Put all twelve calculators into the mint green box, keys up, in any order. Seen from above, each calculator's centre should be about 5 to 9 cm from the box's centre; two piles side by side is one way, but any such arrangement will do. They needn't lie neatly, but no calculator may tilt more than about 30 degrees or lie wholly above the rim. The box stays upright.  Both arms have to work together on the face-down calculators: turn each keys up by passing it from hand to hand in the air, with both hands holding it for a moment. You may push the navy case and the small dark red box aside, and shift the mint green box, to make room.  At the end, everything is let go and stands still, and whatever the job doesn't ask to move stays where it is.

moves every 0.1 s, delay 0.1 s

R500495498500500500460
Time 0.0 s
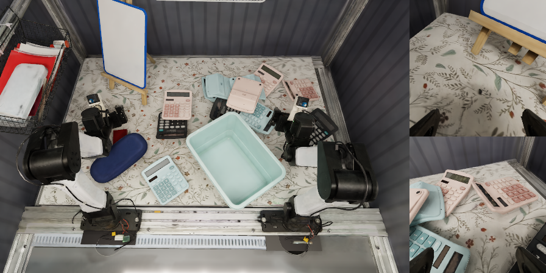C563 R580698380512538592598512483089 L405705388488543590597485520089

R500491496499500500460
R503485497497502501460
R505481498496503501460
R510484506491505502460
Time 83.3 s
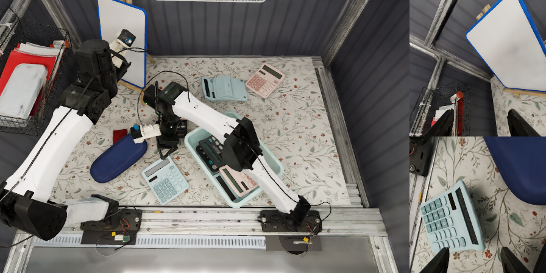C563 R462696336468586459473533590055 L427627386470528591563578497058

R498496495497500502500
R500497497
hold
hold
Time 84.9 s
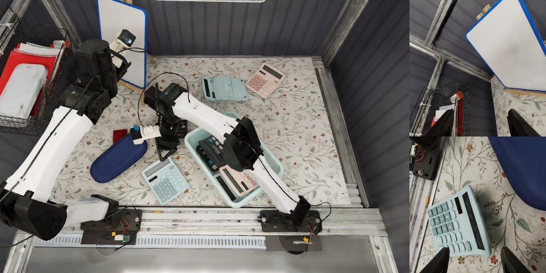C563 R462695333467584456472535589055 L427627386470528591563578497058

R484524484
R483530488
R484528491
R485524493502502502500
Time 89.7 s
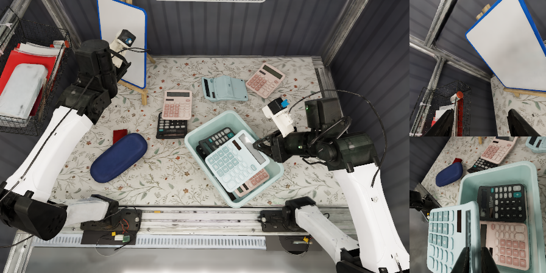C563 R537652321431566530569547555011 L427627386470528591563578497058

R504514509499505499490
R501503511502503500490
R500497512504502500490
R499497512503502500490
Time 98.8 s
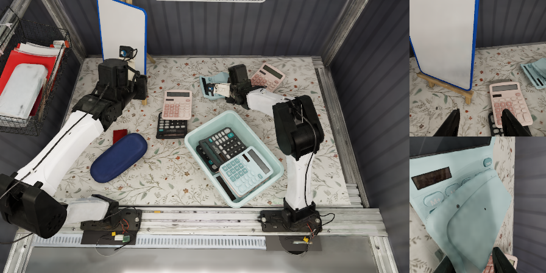C563 R529704414489568572513429569036 L448654383509551585600498490045

R498461491511498507490 L548509502501497443500
R495450497518498510490 L548505503499498444500
R493439504524498512490 L549504504497498444500
R491426509530498514490 L551508504493500445500
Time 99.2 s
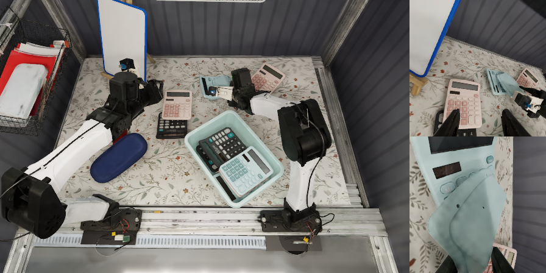C563 R530702409488566574514427567033 L461661383530544585586449496045

R490416513534498516490 L552509503491502446500
R495418511526495516490 L552507502488503447500
R501424508517491516490 L552505501487504447500
R500429491504482521490 L554503502485505449500
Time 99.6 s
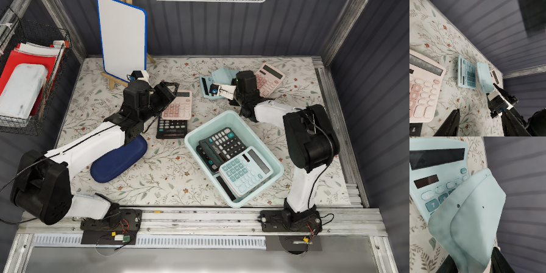C563 R530692409480551584519418554033 L476667383548535580552415507045

R501435477495476525490 L556503502483507450500
R489451464489473524490 L554502505484507456500
R475465458487472523490 L552498508485507461500
R471478464488476518490 L540490510491506471500
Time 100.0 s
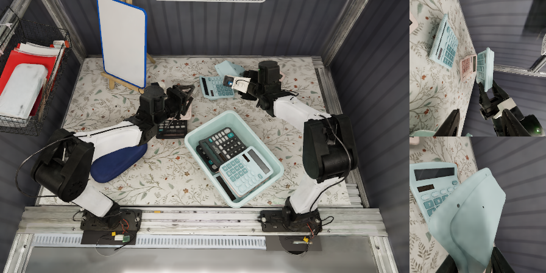C563 R534680404459550576525426563032 L492674384564528572513404525045

R472483470491481514490 L530483511497504480500
R481478482497488510490 L517482507500503487500
R487473491501492508490 L511486503501502492500
R491471496504495507490 L507492500501502495500
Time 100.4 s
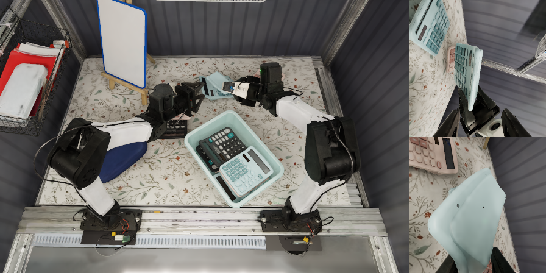C563 R528683396443555561521438575032 L499672387569520569496405531045

R493470499505497506490 L506495499501502497500
R493470500505497505490 L506497499501503498500
R494470500505498505490 L506497499501503498500
R495471501505498505490 L506498499
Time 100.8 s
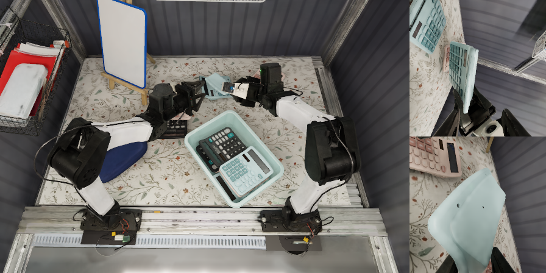C563 R527682395441554559520439576032 L500671387570519569494405531045

R496476502505499504490 L504498499
R497486502503499502490 L502498499
R499497502
R500502502
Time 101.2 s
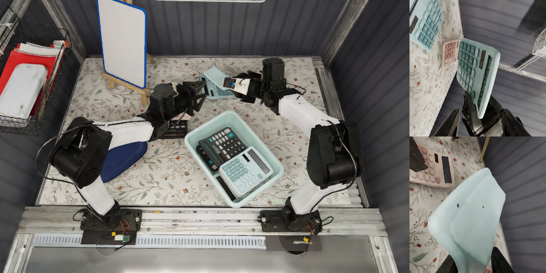C563 R526675396438549561522436574032 L501670387571517568493405531045

R500503501
R500503501
R501503501
R501503501
R500503501
R500502501
R501502501
R501502501
R500502501
R500502501 L496499507503500503500
R501502501 L493497513507500505500
R501503501 L500501520511505510500
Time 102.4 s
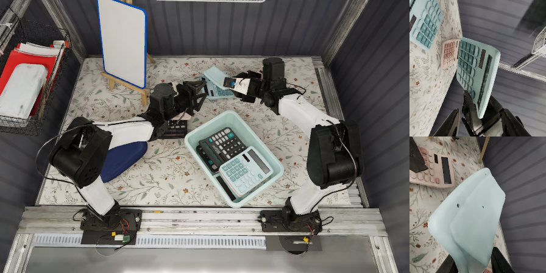C563 R526675396437549561522436574032 L501670387572516568494405530045

R501503501 L506507524513508515500
R500503501 L521510522511509513500
R500503501 L532511516507508511500
R500502500 L532511513504505508500
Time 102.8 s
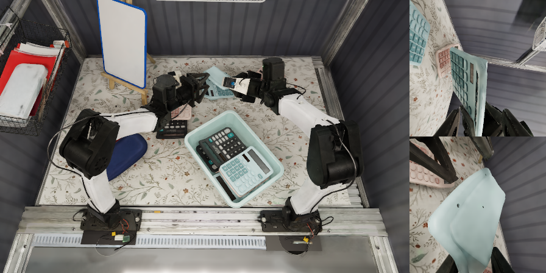C563 R526675396437549561522436574032 L505669396574515566503402518045

L529512512501503506500
L516512508500501504500
L504511505499500504500
L499507501500500502500
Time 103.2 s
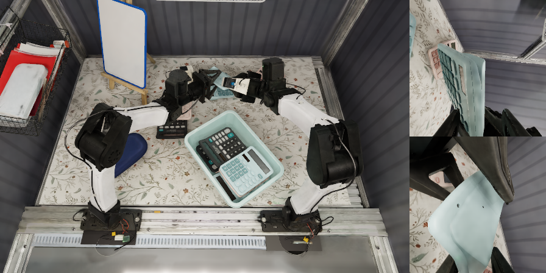C563 R526676396438549561522436574032 L514670399577515563506401515045

L498500500501500500500
hold
hold
hold
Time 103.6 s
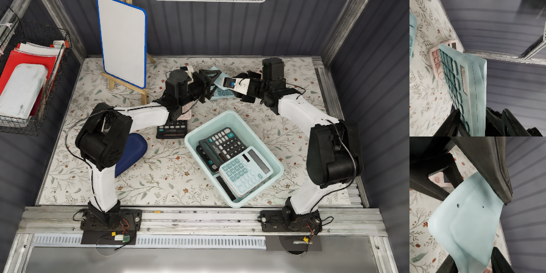C563 R526676396438549561522436574032 L514670399577514563506401515045

L499502500
L499502499500500500460
L499503499500500500460
L499502499500500500477
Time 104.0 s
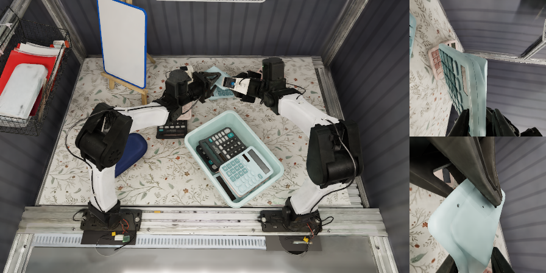C563 R526675396438549561522435573032 L514670399577514563506401515020

R501503498 L500500499501501500486
R501503498 L500500499501501500485
R501502498 L500500499501501500485
R500502498 L501499498
R500501498 L501498499
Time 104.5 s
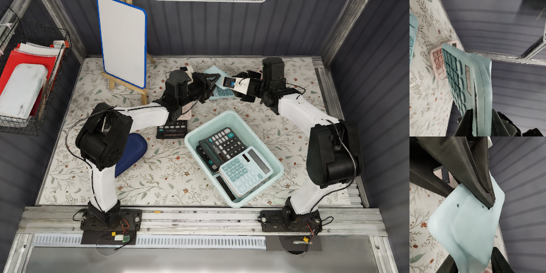C563 R526675396438549561521435573032 L514671399576515563506401515016

R500500498 L501497499
R500499498 L501496499
R500498498 L501496499
R501498498 L501495499
R501497498499500500522 L501494499
R501496498499500500522 L501493499
R504493495499500500520 L501492499
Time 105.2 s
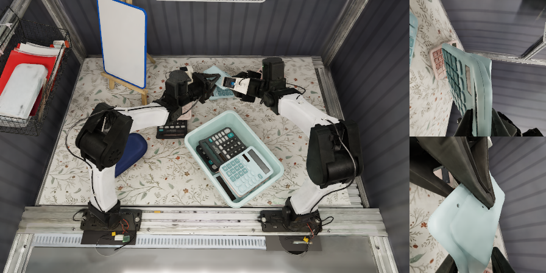C563 R526675396438549561521435573043 L514671399577514563506401515016

R508490491 L500491500
R517482481 L499491501
R526476473 L499491501
R533480471496501502500 L499490501
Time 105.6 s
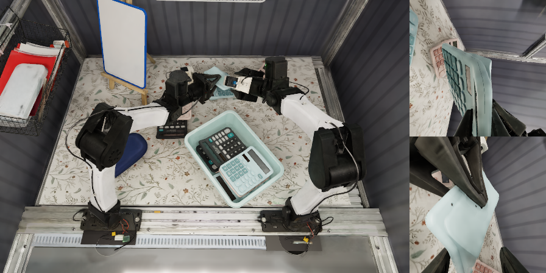C563 R529671394438548562522435572053 L514671398577515561507401515016

R536487473492501504500 L499491501
R535505486484504509500 L498490502
R533520497477506513500 L499489502
R534530513470510521489 L500484498504500502490
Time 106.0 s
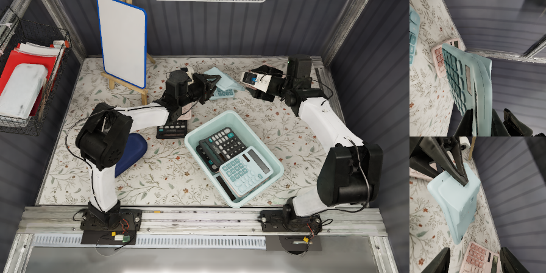C563 R542664390440547565529438573053 L514672398577516561508402516016

R535534526466514526489 L501478495506501504490
R540539535464517531493 L504466486513504510490
R542541537463518533500 L506454478518507515490
R546538537464518535500 L512444466525512522490
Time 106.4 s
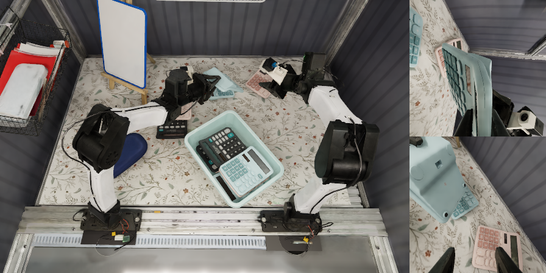C563 R557674401440551561554469578042 L514670396578519560515402512016

R549536536464518536500 L515440458530515528490
R551533531463518536500 L515445453533518533490
R551532527462518537500 L514455451533518536490
R547533521463516536500 L512468450532519538490
